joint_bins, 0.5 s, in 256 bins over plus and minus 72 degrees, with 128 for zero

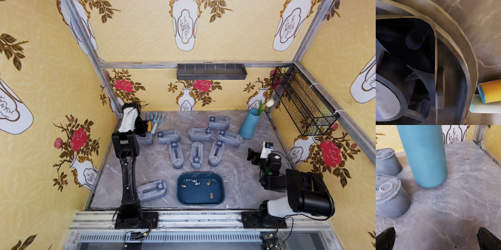R joints -11 83 10 52 -6 5, 337 -351 80, 93 -7 -36, -12 -98 -12, 92. L joints 7 149 143 -87 6 -74, 482 344 55, -4 -11 -99, 99 -16 -2, 23. Camera -135 48 886, 64 1 -76, 0 -100 -1

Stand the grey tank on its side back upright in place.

128 128 128 128 128 128 255 128 128 129 127 128 128 0
